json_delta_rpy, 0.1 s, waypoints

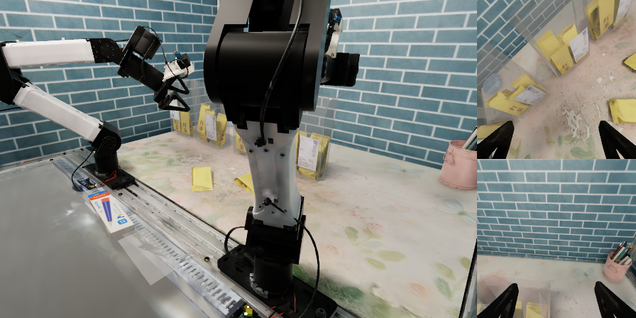R 374 -197 316, 99 9 -9, 9 -100 2, 81. L 229 207 213, 75 -29 -59, -58 -72 -38, 92. Camera -292 -502 377, 67 63 -39, 68 -73 0

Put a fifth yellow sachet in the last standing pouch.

{"right": {"position": {"x": -10.0, "y": -17.4, "z": -17.1}, "rotation": {"roll": -2.1, "pitch": 4.1, "yaw": 5.5}}, "left": {"position": {"x": -10.3, "y": -25.3, "z": -25.6}, "rotation": {"roll": 11.7, "pitch": 5.2, "yaw": -12.5}}}
